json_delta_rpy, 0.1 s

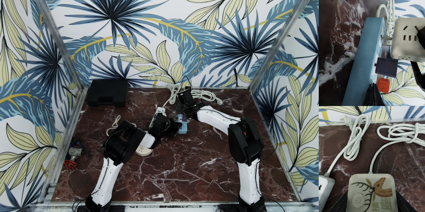R 514 -90 94, 70 -2 -71, -5 -100 -2, 57. L 429 -64 38, 54 -76 -36, 21 -28 93, 0. Camera -112 78 890, 62 -3 -78, -1 -100 2

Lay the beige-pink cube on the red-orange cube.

{"right": {"position": {"x": 2.5, "y": 0.8, "z": 10.7}, "rotation": {"roll": 0.5, "pitch": -1.3, "yaw": -0.1}, "grip": 0.18}, "left": {"position": {"x": 0.5, "y": -0.4, "z": 1.0}}}
